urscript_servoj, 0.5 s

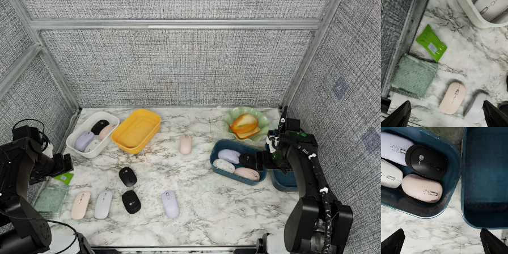R joints -12 82 69 -63 -3 -11, 287 -356 151, 24 0 -97, -1 -100 -1, 92. L joints 27 82 68 -61 1 2, 263 439 151, 23 10 -97, 42 -91 1, 91. Camera -124 -49 880, 64 -1 -77, -1 -100 0
servoj([-0.2046, 1.4285, 1.2009, -1.1082, -0.0577, -0.2003]) # right
rq_move(3) # right
servoj([0.4733, 1.4302, 1.1906, -1.0692, 0.0175, 0.0400]) # left
rq_move(3) # left

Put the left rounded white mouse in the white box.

halt
